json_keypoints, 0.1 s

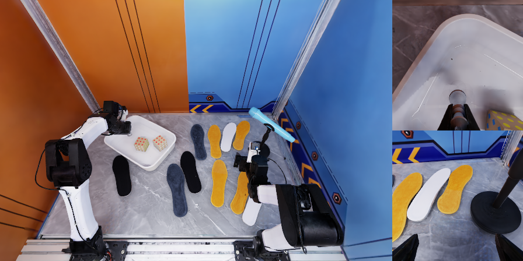R 381 -313 81, 91 -8 -41, -9 -100 -1, 92. L 544 323 86, 51 -1 -86, -2 -100 0, 15. Camera -61 -64 788, 65 0 -76, 0 -100 -1
{"right": {"points": [272.1, -303.1, 130.0, 386.4, -257.2, 81.4, 375.9, -368.3, 80.2]}, "left": {"points": [483.6, 323.7, 189.0, 544.1, 305.1, 85.5, 544.6, 340.6, 85.6]}}

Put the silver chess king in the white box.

{"right": {"points": [272.2, -303.0, 130.2, 386.5, -257.2, 81.6, 376.1, -368.3, 80.5]}, "left": {"points": [483.2, 319.3, 169.9, 542.1, 307.0, 65.6, 542.7, 327.0, 65.5]}}
